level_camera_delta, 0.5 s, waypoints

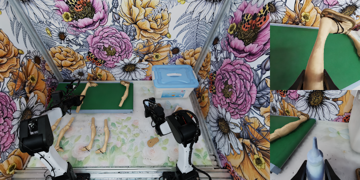R 85 824 557, -37 24 90, 93 8 36, 29. L -386 773 592, 38 46 80, 91 -32 -25, 32. Camera 901, 0 76 65, 100 0 0

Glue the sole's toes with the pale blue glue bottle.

R504535513504503492497 L343529542476450518468
